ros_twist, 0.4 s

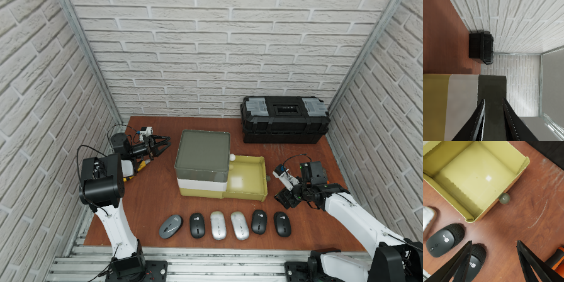R 267 -232 97, 43 28 -86, 63 -77 7, 69. L 447 243 185, 42 -91 -1, 3 1 100, 30. Camera -122 59 880, 64 0 -77, 1 -100 1

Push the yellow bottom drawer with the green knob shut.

right_twist: {linear: {x: 0.062, y: -0.023, z: -0.086}, angular: {x: 0.92, y: -0.26, z: 1.08}}
right_gripper: {position: 0.069}
left_twist: {linear: {x: 0.000, y: 0.000, z: 0.000}, angular: {x: 0.00, y: 0.00, z: 0.00}}
left_gripper: {position: 0.030}
